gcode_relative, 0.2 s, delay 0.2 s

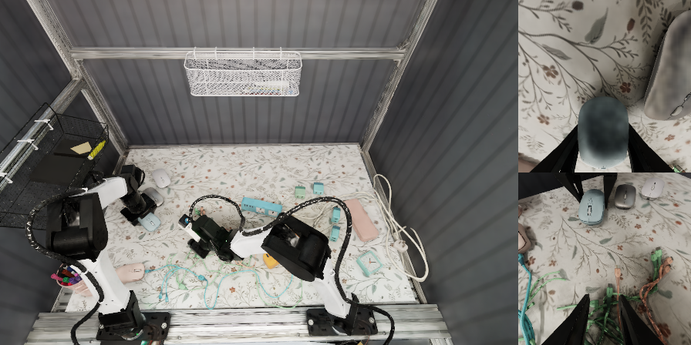R 264 162 38, 39 65 -65, 86 -51 0, 40. L 358 365 27, 7 7 -100, 79 -62 1, 58. Camera -124 -63 885, 63 -1 -78, -2 -100 0

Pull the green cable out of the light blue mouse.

T1 G91 G1 X-0.1 Y-0.6 Z3.3 A0.0 B0.0 C0.0 S42.1
T2 G91 G1 X-1.7 Y0.1 Z-0.5 A-0.1 B0.5 C0.1 S73.7
